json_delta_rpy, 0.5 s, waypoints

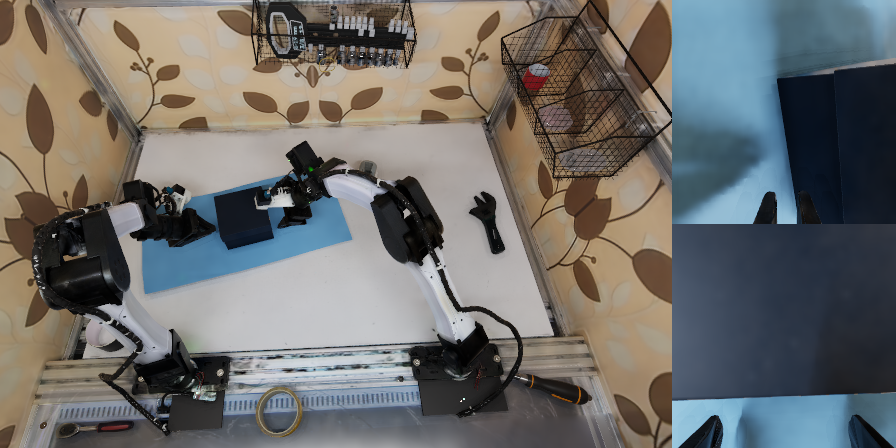R 394 101 42, 2 67 -74, 95 22 22, 70. L 351 280 39, 34 -59 -73, 5 -77 64, 10. Camera -140 -21 875, 51 -3 -86, -5 -100 1

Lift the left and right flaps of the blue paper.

{"right": {"position": {"x": 5.3, "y": -42.2, "z": 18.0}, "rotation": {"roll": -3.0, "pitch": 7.1, "yaw": -24.3}, "grip": 0.85}, "left": {"position": {"x": -12.0, "y": 32.1, "z": 13.8}, "rotation": {"roll": 7.4, "pitch": 0.7, "yaw": 2.6}, "grip": 0.39}}
